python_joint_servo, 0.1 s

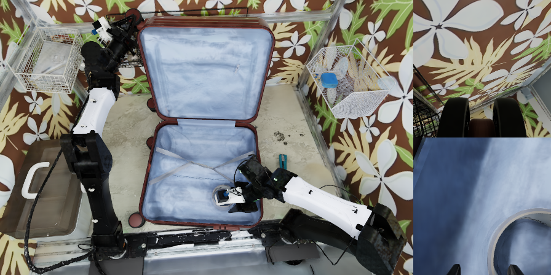R joints 41 58 31 -41 -30 -50, 97 -102 89, -11 59 -80, 99 13 -3, 33. L joints -4 127 122 33 33 -94, 613 173 473, 71 -60 37, -42 6 90, 46. Camera -112 -14 888, 53 -3 -85, -7 -100 -2
right.servo_j([0.715, 1.008, 0.544, -0.721, -0.521, -0.869])
right.gripper.move(0.033)
left.servo_j([-0.064, 2.212, 2.131, 0.578, 0.573, -1.633])
left.gripper.move(0.046)

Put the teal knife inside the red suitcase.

right.servo_j([0.603, 0.923, 0.696, -1.014, -0.513, -0.853])
right.gripper.move(0.034)
left.servo_j([-0.065, 2.208, 2.127, 0.589, 0.571, -1.625])
left.gripper.move(0.003)
